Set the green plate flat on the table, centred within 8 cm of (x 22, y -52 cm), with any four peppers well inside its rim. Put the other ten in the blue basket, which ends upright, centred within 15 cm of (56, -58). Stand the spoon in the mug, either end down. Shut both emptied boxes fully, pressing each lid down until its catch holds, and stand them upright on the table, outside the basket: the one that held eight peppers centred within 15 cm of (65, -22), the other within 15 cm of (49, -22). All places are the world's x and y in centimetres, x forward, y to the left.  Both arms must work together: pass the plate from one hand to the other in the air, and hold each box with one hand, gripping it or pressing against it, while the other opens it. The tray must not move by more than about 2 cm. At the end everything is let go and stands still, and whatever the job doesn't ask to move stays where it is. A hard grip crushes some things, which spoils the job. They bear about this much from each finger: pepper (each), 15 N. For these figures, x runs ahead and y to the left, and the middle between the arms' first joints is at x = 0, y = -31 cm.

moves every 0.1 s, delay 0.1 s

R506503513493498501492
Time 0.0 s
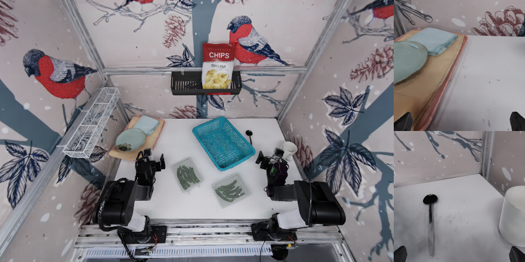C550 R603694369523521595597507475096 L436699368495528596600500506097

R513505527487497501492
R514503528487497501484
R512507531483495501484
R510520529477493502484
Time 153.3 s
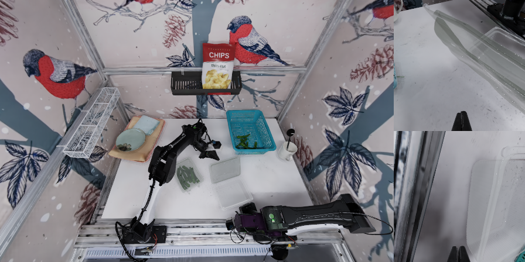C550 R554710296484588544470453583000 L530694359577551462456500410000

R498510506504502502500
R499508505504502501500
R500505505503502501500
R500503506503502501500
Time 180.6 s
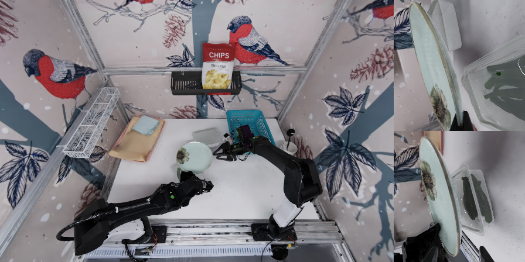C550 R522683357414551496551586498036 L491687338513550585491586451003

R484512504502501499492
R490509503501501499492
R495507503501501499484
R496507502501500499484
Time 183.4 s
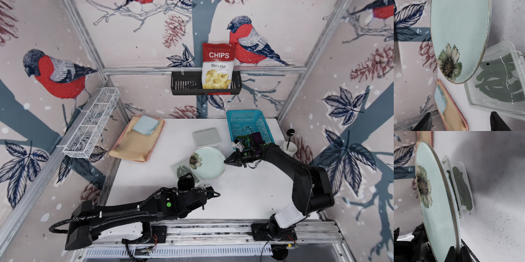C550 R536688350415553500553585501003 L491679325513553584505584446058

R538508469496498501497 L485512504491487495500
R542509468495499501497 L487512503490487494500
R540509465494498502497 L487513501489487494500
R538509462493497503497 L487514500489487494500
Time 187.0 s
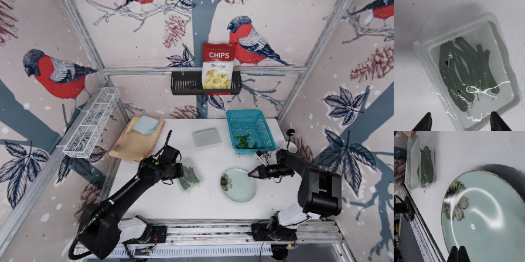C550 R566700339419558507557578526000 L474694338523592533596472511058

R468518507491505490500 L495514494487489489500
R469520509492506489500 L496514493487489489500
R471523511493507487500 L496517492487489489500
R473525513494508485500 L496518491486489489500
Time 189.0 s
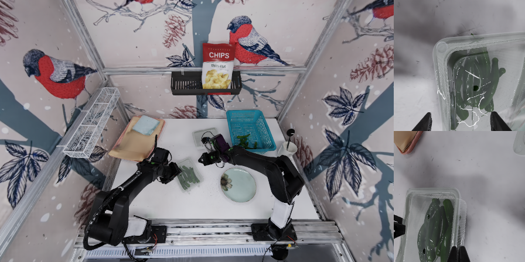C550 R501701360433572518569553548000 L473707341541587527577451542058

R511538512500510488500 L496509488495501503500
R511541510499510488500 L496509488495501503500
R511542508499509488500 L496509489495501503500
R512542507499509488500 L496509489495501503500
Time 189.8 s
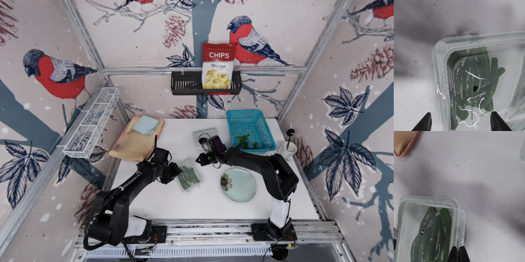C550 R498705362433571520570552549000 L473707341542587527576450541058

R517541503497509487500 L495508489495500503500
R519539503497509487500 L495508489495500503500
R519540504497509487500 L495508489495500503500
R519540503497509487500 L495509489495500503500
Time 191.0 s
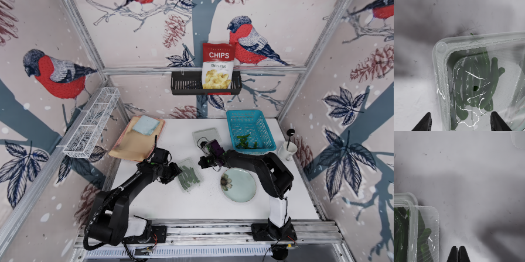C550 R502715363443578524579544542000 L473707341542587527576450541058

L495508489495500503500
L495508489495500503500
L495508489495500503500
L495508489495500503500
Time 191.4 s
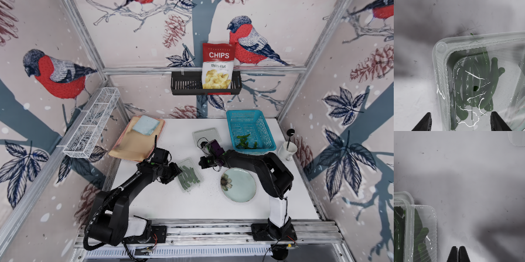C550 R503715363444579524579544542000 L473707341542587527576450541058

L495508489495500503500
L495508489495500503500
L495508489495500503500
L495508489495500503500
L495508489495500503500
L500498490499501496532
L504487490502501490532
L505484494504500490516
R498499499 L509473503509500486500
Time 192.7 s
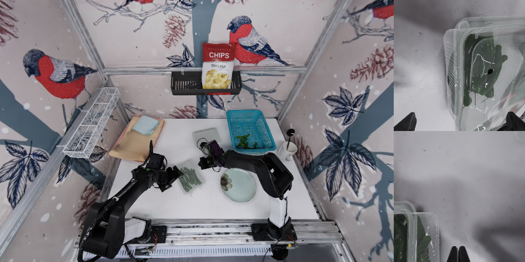C550 R502716362443579523579544542000 L474705334553581525569441542089

R495498497 L512472519513500488500
R494498496 L509476519512499490500
R493497497 L508477519512499491500
R496497499 L507478519511499493500
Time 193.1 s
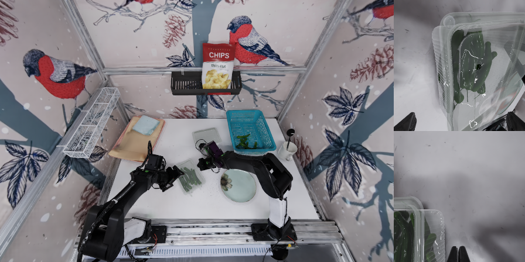C550 R500716359443579522579545543000 L475705334557578526567437540089

R496497501502502500500 L507478519511499494500
R495497502502503500500 L507477520511499494500
R494496502503502501500 L507478519511499494500
R495496504503502501500 L507478519511499494500
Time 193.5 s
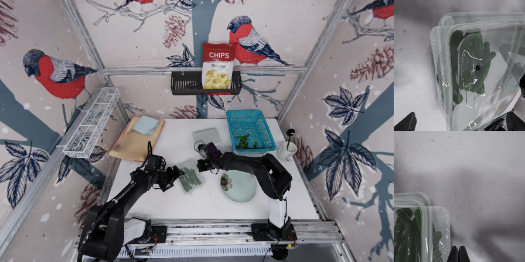C550 R499716358443579521579545542000 L475705334558577527566436540089

R497496506503502501500 L506478518510499495500
R499496507503502501500 L506478518510499495500
R499496507503502501500 L506478518510499495500
R499496507503502501500 L506479517510499495500
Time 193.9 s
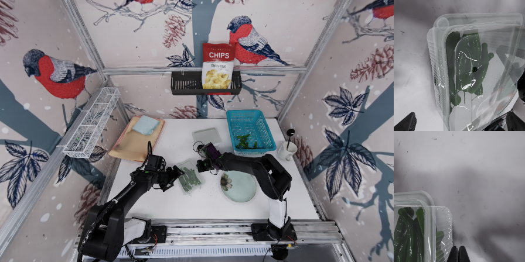C550 R498716357443579521579545542000 L475704334559576528565435539089

R499496507503502500500 L505482514508499496500
R499497506503501500500 L503486511506500498500
R499497504 L502491507503500499500
R499497503 L501496504
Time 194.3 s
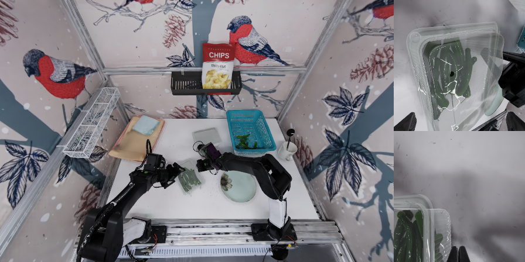C550 R498716358443579523579545542000 L477700338561572533563430535089

R499497502
R499498501 L499502499
R499498501 L499502499
R499498500 L499502499
R499498500 L499502499
R499498500 L499502499
R499498500 L499502499
R499498500 L500502499
R499498501 L500502499
R499498501
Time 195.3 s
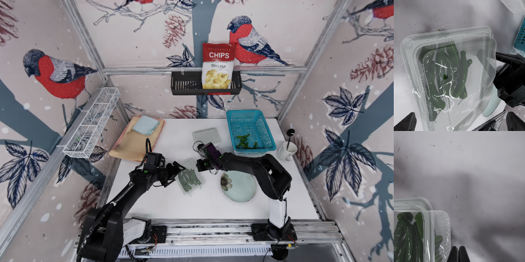C550 R498716358444579524579544542000 L477699339561571534562430534089

R499498501
R498498500 L502500500
R497498499 L504500501
R496499498 L505499502
R496500498 L506499503
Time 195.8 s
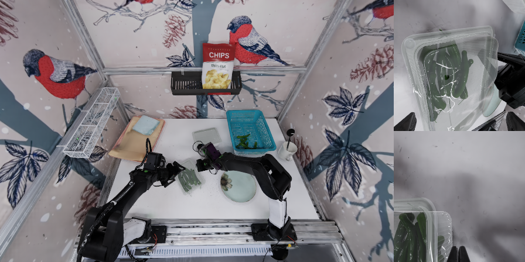C550 R497715358443579524579544542000 L477700339561571534562430535089

R497500499 L507498504
R497500499 L507498505
R496500498 L506496506
R495500497 L506495507
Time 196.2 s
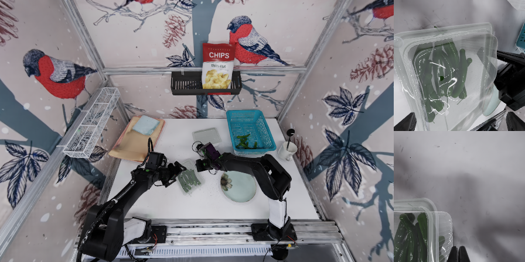C550 R497715358444579525579544543000 L478700339561572532563431535089

R495501497 L505495507
R495501496 L505495506
R495501496 L504495505503499499500
R495501496 L504494505503500499500
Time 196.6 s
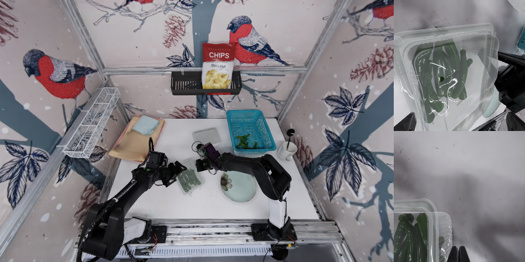C550 R497715359444579526580543543000 L478700339561573532563431537089

R495501496 L504494505503500499500
R495501496 L504494505503500499500
R495501496 L505494505503500499500
R496501496 L505494505503500498500
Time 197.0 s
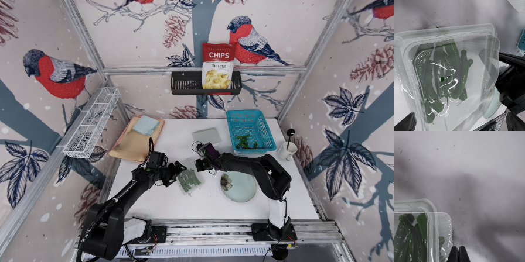C550 R497715359444579526580543542000 L478700339560573532563432537089

R496501496 L504494505503501498500
R496501496 L504493505503501498500
R496501496 L504494504503501498500
R496501496 L504494504503501498500
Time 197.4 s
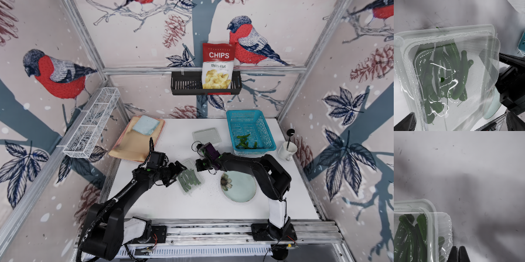C550 R497715359444579526580543541000 L479700339560573533563432537089

R497502497 L503496503503501498500
R505504504 L497504498
R511506510500504498500 L493510493495498502500
R511506510500504498500 L494511492495498503500
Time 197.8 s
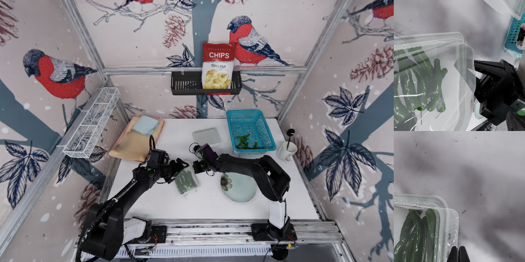C550 R493714355441578522577546545000 L481696343563568536561427530089

R510506509500504498500 L494511491495499503500
R509505506500503498500 L494511492495499503500
R506505503 L495509493496499503500
R503504500 L495508495497499502500
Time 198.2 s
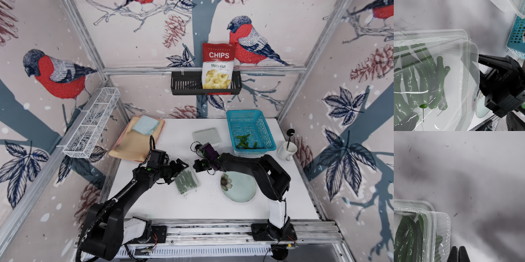C550 R494714357442578523578546543000 L481697341563570535562428532089

R503503500 L496505497
R502503499 L497503500
R502503499
R502503498
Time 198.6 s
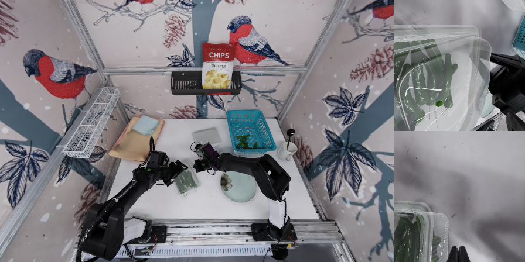C550 R495714357442578524579545542000 L480699340562571533562430535090

R501502498
R501502498
R501502499
R501502499
R501501499
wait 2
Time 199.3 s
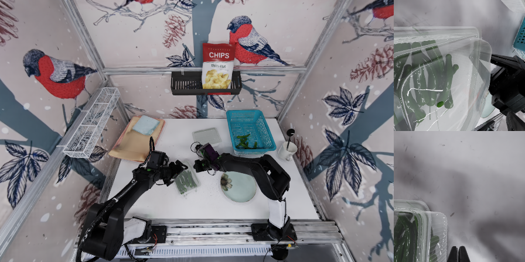C550 R495715357443578524579545542000 L480699340561572533562430535090

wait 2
R499500499497500506500 L502484501
R498500497494500512500 L504469501
R496499497493500513500 L504464502
R491494497492499517500 L510458505
R486490497492498521500 L515461503
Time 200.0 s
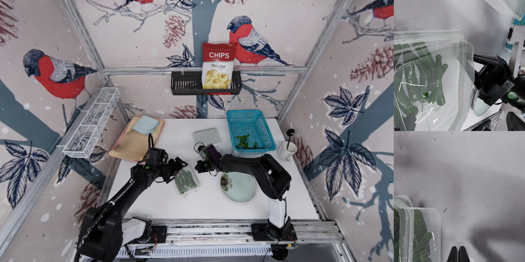C550 R497717357438576520577552537000 L480691342562570535562429533090

R488491495493498519500 L515470501497499501500
R489493495492498520500 L517471504496498501500
R487490495492497522500 L519473505494498501500
R487489497494497519500 L518477505495498501500
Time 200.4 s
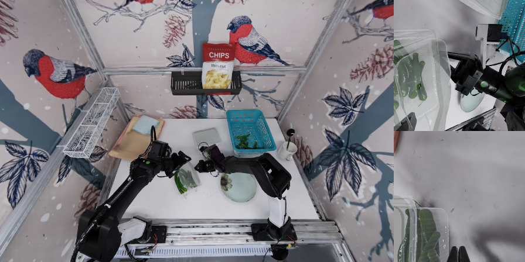C550 R496717356427567515568567531000 L485680344562570536563428531090

R488488497493497520500 L523479509496498500500
R487486496492497522500 L528483511496497500500
R489488496494498520500 L526488510496497500500
R504488504496498514500 L516491507497497500500
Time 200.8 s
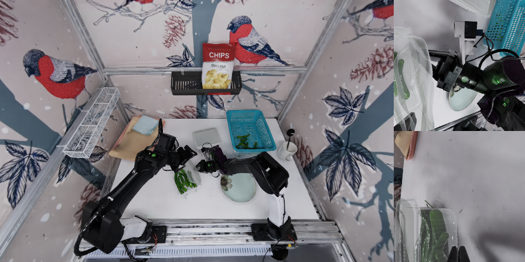C550 R494717355417555510556580524000 L493674347562570534563429531090

R517484513499497510500 L505495503497497500500
R528481521501497507500 L502496502498497500500
R520484514503496505500 L502496502
R507486502503495504500 L515495508
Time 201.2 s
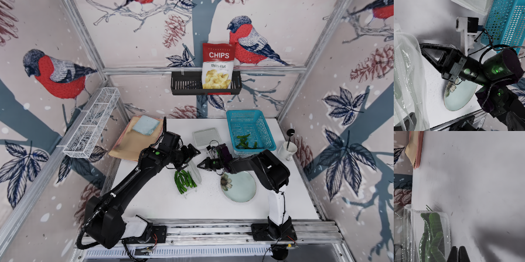C550 R502717361414549511550584518000 L496673348562571534563429532090

R495485494503494503500 L529494514
R492485493503494503500 L532495515
R492486494503494503500 L534499516
R492485494503495503500 L535502519
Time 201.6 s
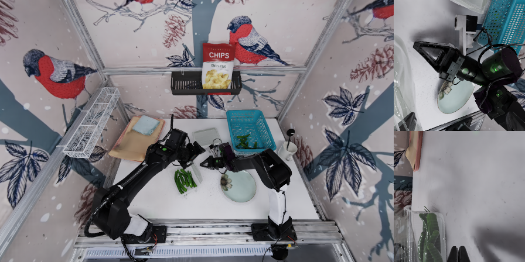C550 R504717361413549510550585518000 L504673351561572532564431534090

R492486496503496503500 L532500519501497498500
R503467500503497502500 L507485505501498500492
R514449505503498502500 L481469491501497502492
R527448510 L473471485501498507484
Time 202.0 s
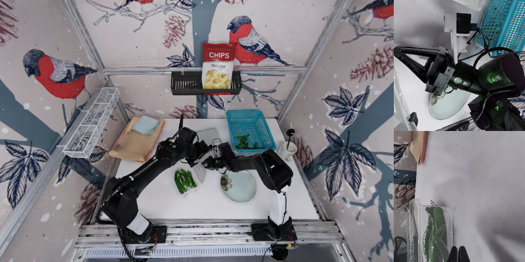C550 R503713359412547506547585521000 L510674354561573531564432535085

R536457514 L473481481501498511484
R542476511 L478497480499499515484
R530495503495500497500 L484507484497500513484
R529493502495499498500 L485510484497500514484
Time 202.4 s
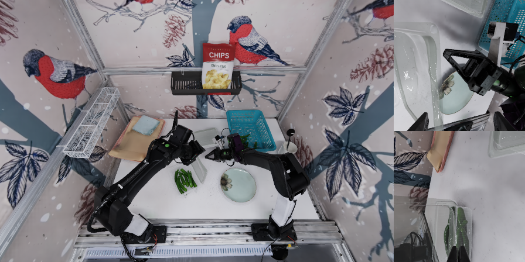C550 R513697364411544509545586525000 L503669350553578533569437537061

R531486504497499499500 L485509485498500515484
R538478508 L485511484498500516484
R530481507 L488507488499500512484
R529482504 L487509488499499513487
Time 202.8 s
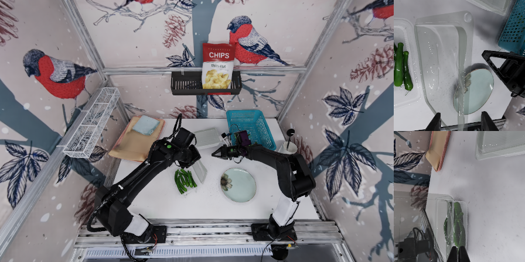C550 R522693366411546509546585524000 L499673345543585530576448539037

R530484502 L485511487499499515493
R537480504 L484515484498499517500
R530484504 L486512488498499514500
R530483502 L484515488498499515500
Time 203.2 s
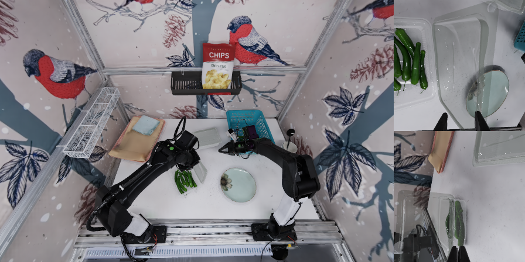C550 R533686370412546510547585524000 L497676342531590530582459539027

R531483499497499500500 L482519486497498516500
R536478502497499500500 L481523483496498518500
R530486502497500500500 L483522485496498515500
R529489500495499500500 L481524485495497516500
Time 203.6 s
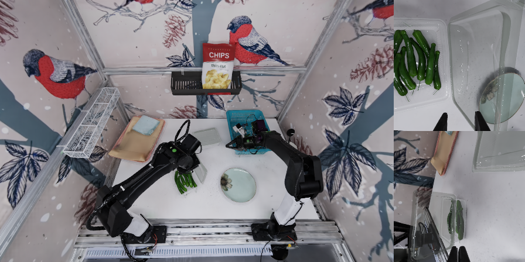C550 R542677372412546511547584528000 L494679339521593529587469539027

R530493498493498501500 L480526485495497518500
R534490502493499501500 L480528483495497519500
R530496501492500501500 L482524485496497516500
R524499497491499501500 L482521486497497515500
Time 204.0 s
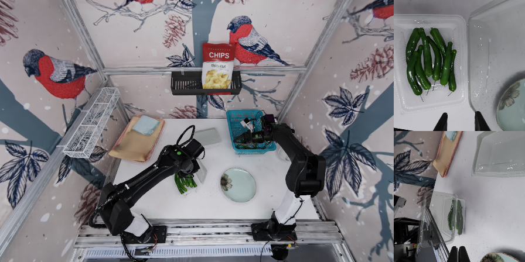C550 R550671374412546511547583529000 L491684336510596527589479540027

R519501495491498501500 L482518488497497514500
R519500498492499502500 L483518488497497513500
R519501499492500502500 L484517489497497513500
R516502498492500502500 L485515490497497511500
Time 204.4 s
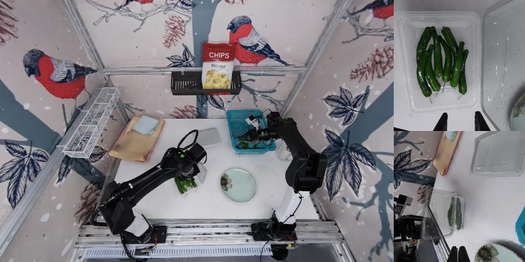C550 R556668375412547510547583530000 L489688334502596526590487541027

R512504499492500502500 L486513491497498510500
R511504499492501502500 L486512491497498510500
R511505500492501502500 L487512490497498510500
R512504501492501503500 L487512490497498510500
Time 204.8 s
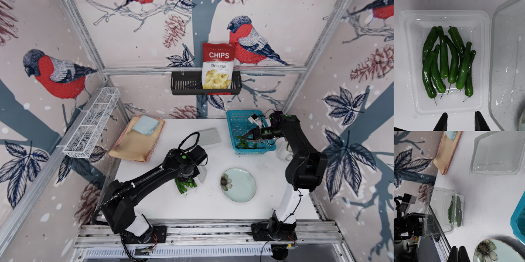C550 R559666375412547509547583530000 L488690333498597526590491542027

R512505502492501503500 L487512490497498510500
R510506500492502503500 L487510491497498509500
R507507499492502502500 L488508492497499508500
R505508499493502502500 L488507492497499507500
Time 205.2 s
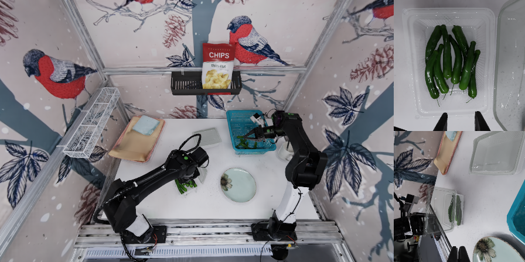C550 R561665375412547509547583529000 L488691332495597525590494543027

R504507500493501502500 L489507492497499507500
R504507500493501502500 L489507492497499507500
R504507500493502502500 L490506493498499506500
R504508500494502502500 L493504496499499504500
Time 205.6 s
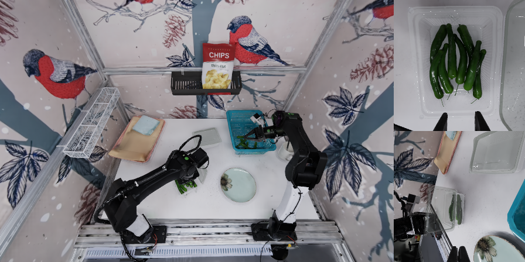C550 R561666375412547508547584527000 L486693331490597523590498543027

R503505500496501502500 L496501498
R501504500496501501500
R499504499
hold
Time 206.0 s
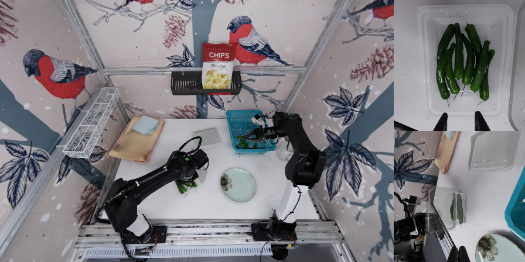C550 R562667375411546507546585524000 L484693330488597523590501544027

hold
hold
L516489508
L530479516
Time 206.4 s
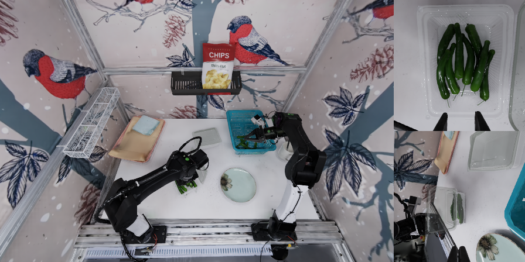C550 R562667375411546507546586522000 L485693330487597522590502544027

L540473523
L539473523
R500498501 L525480515
R500498500 L524487515
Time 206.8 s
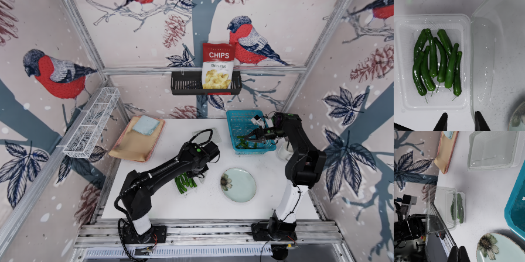C550 R562668375411546507546586522000 L497686338490596524590499543027

R500498500 L526493517
R500498500 L521495514
R500498500 L516498510
R500498500 L511498506
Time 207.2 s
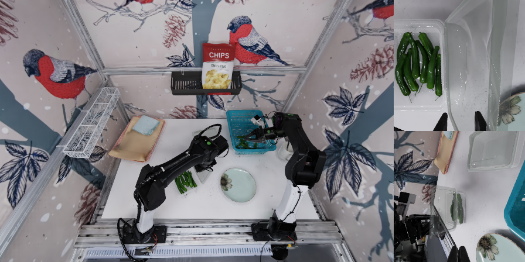C550 R562668375411546507546586522000 L506685343488597523590501543027

R500498500 L496498499
R500498500 L479501491
R500498500 L464502483
R500498500 L473493489502501496500
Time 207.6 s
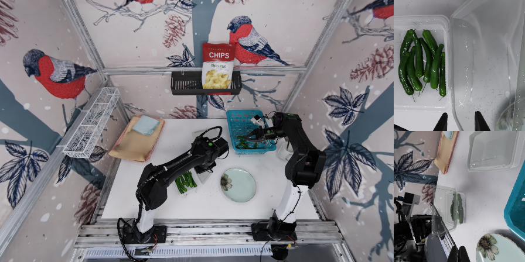C550 R562668375411546507546586522000 L503688340484597520590506543027

R501498500 L476488494504501494495
R501498500 L474492494504501494495
L466498487503501496495
R500498500 L475496491503501496500
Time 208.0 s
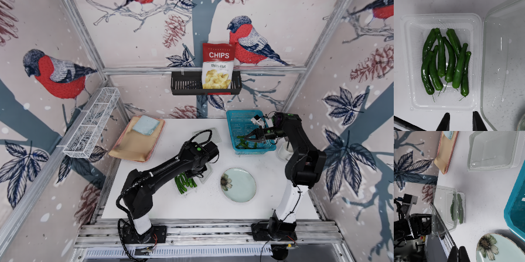C550 R562668375411546507546586522000 L492688335485597520589505544022

L477487497501503494500
L474481502498504493500
L478485501497504494500
L488504501497505496500
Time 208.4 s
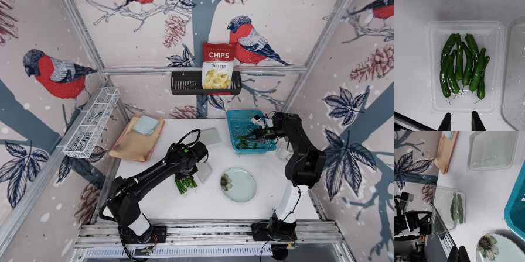C550 R562668375411546507546586523000 L482685334487597521589502546021

L498525502497506497500
L501540506497505497500
L505530510499504495500
L508530515501503494500
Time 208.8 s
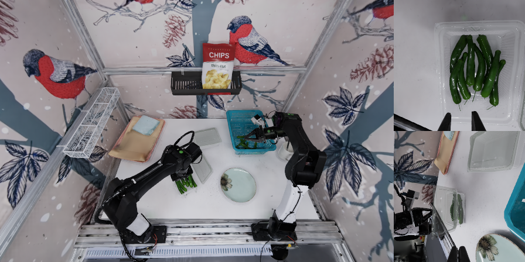C550 R562667376411546507546586523000 L477692333486597517590505543021

L509533517502503494500
L507538515501502495500
L507532514501502495500
L509525513502502494500
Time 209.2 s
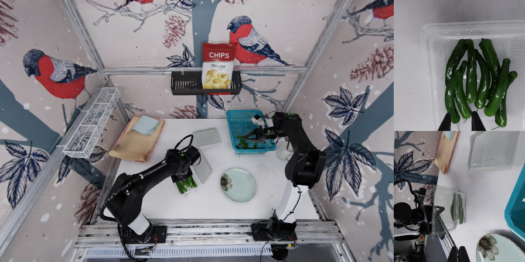C550 R562667375411546507546586523000 L477703336486598516590506542021

L510520512503502494500
L508519509502502494500
L507517508501502495500
L507514507501501495500
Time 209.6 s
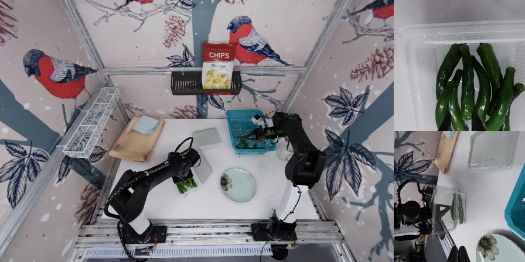C550 R562667375411546507546586523000 L477710337487598518591504542021

L507511507501501495500
L506511505501501496500
L505511504500501496500
L504511504500501496500
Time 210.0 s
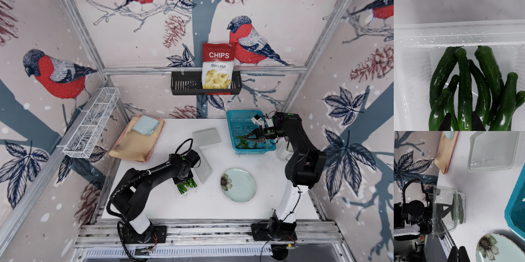C550 R562667375411546507546586523000 L478713338488598519591503542021

L504509504500501496500
L504506504500501496500
L505504503500501497500
L505503503499502497500
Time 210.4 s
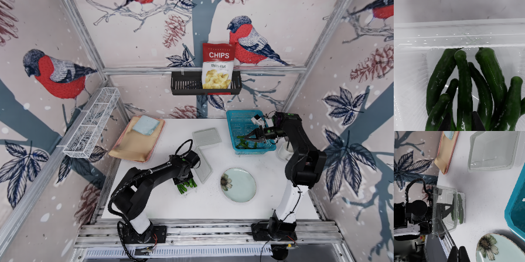C550 R562667375411546507546586523000 L478715339489597519591502542021

L504502502499502497500
L504502502499502497500
L504501502500501497500
L504501502500501497500
